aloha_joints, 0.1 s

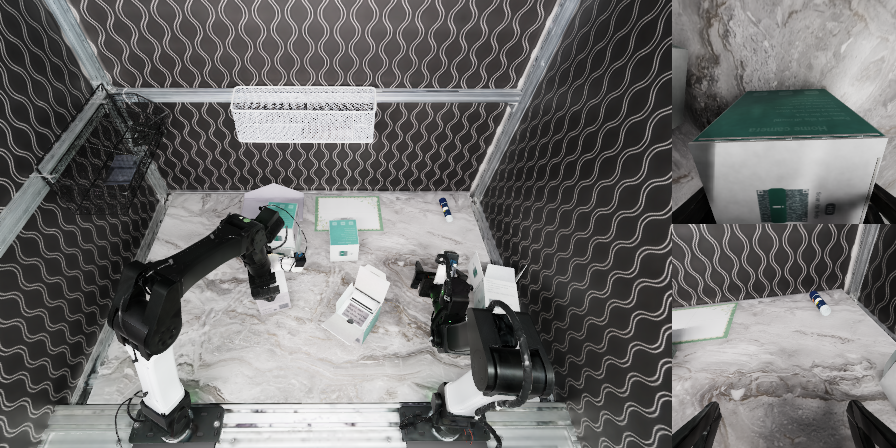R joints -5 88 14 58 -1 4, 368 -335 96, 96 -7 -28, -9 -99 -7, 92. L joints -28 108 86 -64 3 47, 321 129 92, 2 -7 -100, -97 -26 0, 91. Camera -123 -47 895, 63 -1 -78, -1 -100 1
[-0.494, 1.886, 1.494, -1.118, 0.055, 0.827, 0.99, -0.087, 1.534, 0.241, 1.017, -0.017, 0.071, 1.00]

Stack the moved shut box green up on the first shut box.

[-0.493, 1.886, 1.494, -1.119, 0.056, 0.828, 0.94, -0.087, 1.534, 0.241, 1.017, -0.017, 0.071, 1.00]
